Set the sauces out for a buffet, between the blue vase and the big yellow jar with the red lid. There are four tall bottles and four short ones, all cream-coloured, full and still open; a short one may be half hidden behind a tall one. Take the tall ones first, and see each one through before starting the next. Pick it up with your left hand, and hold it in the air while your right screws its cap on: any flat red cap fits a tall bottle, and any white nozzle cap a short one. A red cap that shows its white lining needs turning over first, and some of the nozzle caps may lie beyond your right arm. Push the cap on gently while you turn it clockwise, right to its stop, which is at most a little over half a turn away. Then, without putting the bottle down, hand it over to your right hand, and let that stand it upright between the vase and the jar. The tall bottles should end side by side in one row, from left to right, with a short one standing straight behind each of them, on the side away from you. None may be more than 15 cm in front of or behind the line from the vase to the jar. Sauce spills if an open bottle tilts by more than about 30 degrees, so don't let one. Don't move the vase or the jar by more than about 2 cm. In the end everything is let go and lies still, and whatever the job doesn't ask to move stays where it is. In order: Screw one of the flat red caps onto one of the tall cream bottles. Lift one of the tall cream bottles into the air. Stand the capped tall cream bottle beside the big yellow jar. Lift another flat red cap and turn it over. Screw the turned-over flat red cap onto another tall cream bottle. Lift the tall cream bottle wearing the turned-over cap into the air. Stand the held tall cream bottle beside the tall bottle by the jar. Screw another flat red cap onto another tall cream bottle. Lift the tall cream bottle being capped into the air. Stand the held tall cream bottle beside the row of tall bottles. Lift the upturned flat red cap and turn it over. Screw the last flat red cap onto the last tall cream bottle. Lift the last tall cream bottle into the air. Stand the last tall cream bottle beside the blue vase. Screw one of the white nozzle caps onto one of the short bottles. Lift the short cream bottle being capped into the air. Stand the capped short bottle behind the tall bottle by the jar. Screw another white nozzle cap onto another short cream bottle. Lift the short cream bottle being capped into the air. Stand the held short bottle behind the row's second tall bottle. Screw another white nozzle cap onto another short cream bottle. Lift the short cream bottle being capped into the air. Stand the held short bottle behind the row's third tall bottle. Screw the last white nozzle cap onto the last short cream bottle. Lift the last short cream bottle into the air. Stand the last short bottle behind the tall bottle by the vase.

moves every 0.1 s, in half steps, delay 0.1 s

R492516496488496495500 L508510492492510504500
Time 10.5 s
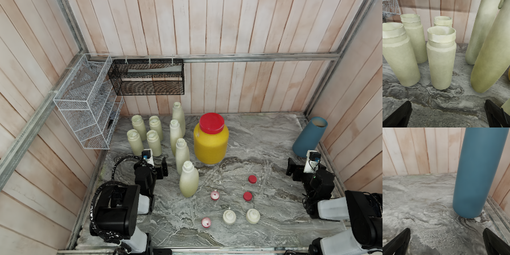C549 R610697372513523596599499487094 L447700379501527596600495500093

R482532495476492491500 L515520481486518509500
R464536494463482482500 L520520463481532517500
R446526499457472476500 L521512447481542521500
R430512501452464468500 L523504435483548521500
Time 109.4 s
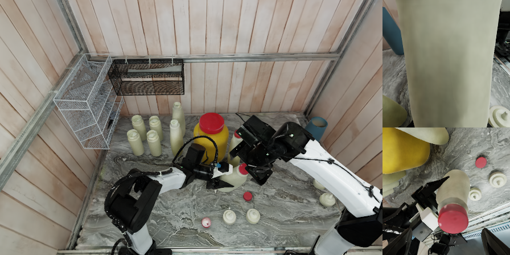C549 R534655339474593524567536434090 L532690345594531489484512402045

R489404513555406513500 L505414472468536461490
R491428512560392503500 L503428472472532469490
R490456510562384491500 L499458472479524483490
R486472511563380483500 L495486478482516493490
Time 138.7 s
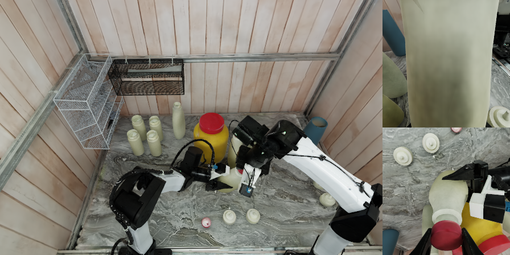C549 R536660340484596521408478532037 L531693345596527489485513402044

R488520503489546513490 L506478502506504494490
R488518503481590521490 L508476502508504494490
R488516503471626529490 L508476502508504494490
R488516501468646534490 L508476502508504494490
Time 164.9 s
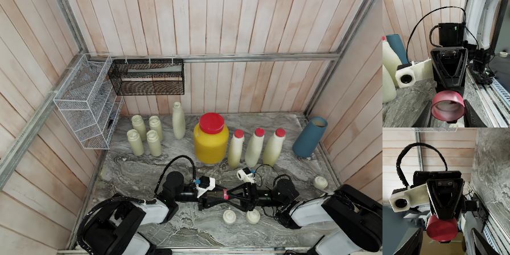C549 R521680324400496503496600500062 L522679325600503496496503400038

R494490506
R498492502
R498494500
R500494500
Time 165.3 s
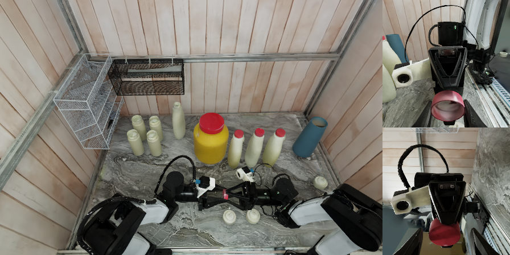C549 R520679325400496504496600501062 L522679325600504496496502400038

R500494500
R500496500
hold
hold
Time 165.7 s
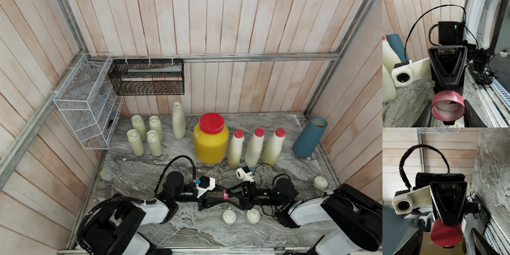C549 R520679325400495504495600501062 L522679325600504496496502400038

hold
hold
hold
R500500500500500500460
R500500500500500500460
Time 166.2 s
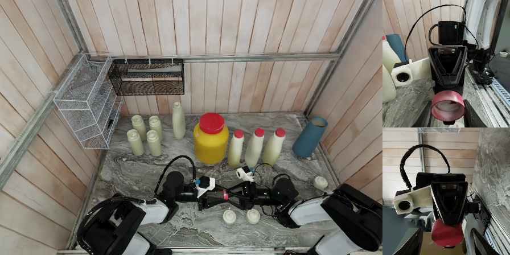C549 R520679325400495504495600501052 L522680325600504496496502400038

R500500500500500500460
R500498500502500500463
R500498500502500500463
R500500500502500500463
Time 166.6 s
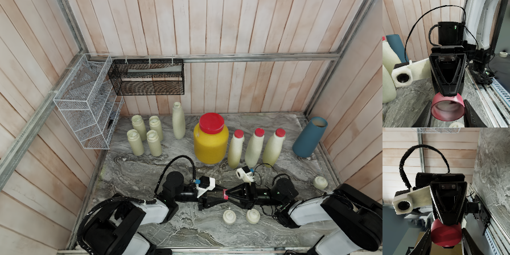C549 R520679325400495504495600501038 L522679325600503496496503400038

L500502500500500502519
L500502500500500502519
L500502500498500500517
L500496500
L500494500
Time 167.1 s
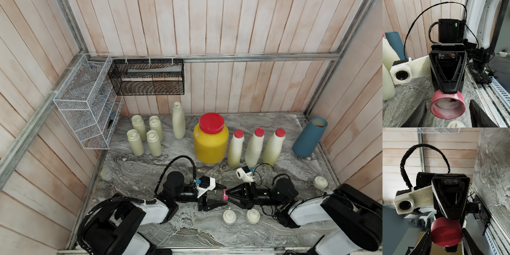C549 R520679325400495504495600501038 L522680325600505496496501400055

L500494500
L482498493502506500500
L461500484500512500500
L423500522500488500500
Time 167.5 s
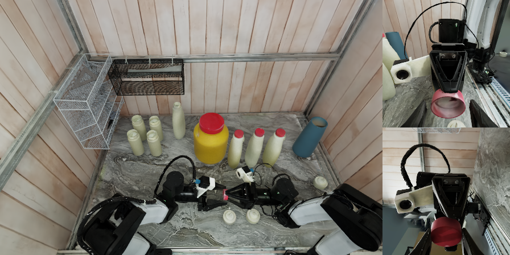C549 R520679325400495504495600502038 L520680326600505496496501400055

L397500557502466500500
L381512604500434502500
L380524630496416504500
L397536649490408506500
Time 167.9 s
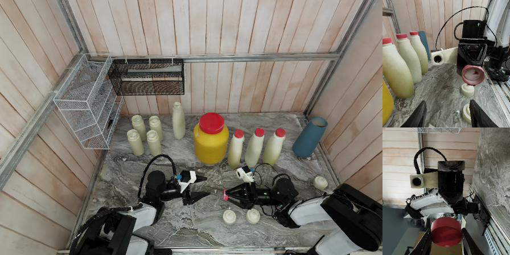C549 R520679325400495504495600502038 L504681337598504520520501402055

L408536665490404506500
L414538674490404506507
L413526684494406506506
L405508691504404506513
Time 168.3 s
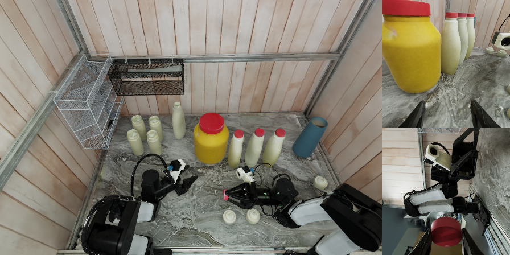C549 R520679325400495504495600502038 L489693362575516564565494424060

L399500691508402506510
L406500677512406503514
L418498664514412501509
L439494647516424499509
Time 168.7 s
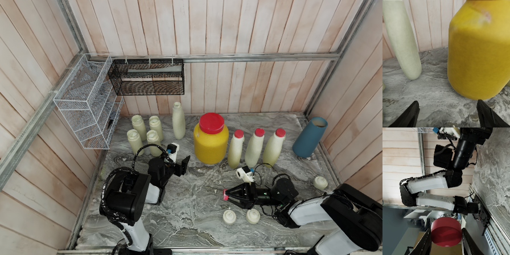C549 R520679325400495504495600502038 L477699390540521589592499460078

L458488632518434497505
L475482609520450497500
L486484589518462495500
L491482561514476495500
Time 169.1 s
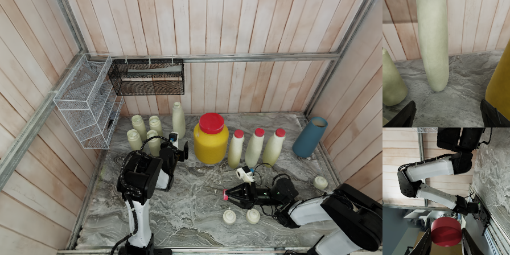C549 R520679325400495504495600502038 L474702407516517597599502484083

L494478542512484495500
L497476524512492495500
L499478518510494496500
L501484512508496496500
